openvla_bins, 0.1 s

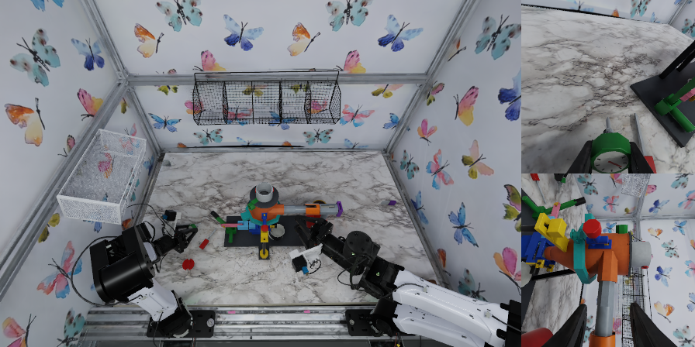R 113 148 708, -72 -45 53, -6 -72 -69, 46. L -258 208 906, 61 -30 73, 79 22 -57, 32. Camera 881, 0 -63 -77

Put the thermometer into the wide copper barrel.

128 128 128 128 128 128 128 132 131 121 120 137 120 56
